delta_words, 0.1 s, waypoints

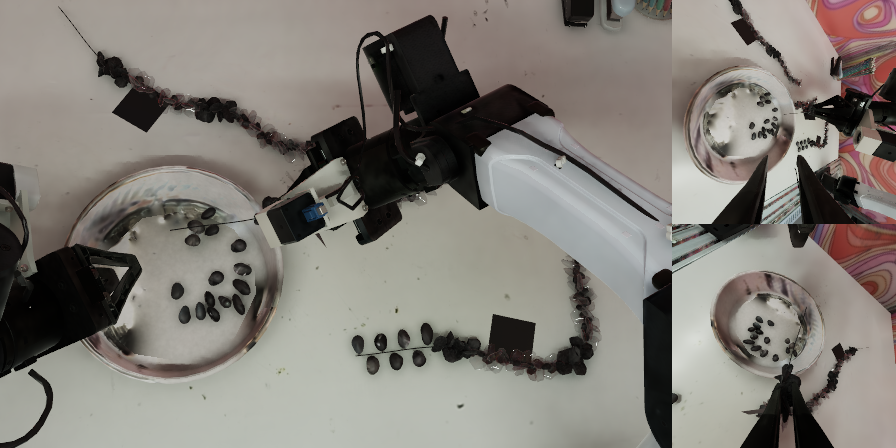R 10 752 294, -73 68 -9, -45 -38 80, 10. L -130 700 213, 51 65 56, 73 -68 13, 27. Camera 853, 7 94 35, 100 -7 0

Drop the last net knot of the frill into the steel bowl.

R right 58 up 6 away 61 tipnear 7 cw 18 tipleft 3 close 10 L right 0 tipaway 0 open 1
